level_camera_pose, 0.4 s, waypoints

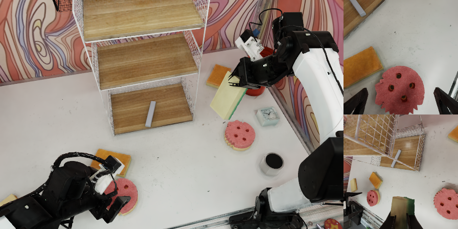R 159 515 488, -60 73 33, 80 51 32, 9. L -159 687 255, 48 71 51, 72 0 -69, 95. Camera 789, 0 81 59, 100 1 0
R540629372440573533580551532009 L460672314548571551572500431095

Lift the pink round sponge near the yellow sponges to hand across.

R548627386455577546589537526000 L456679310544578545571499430095
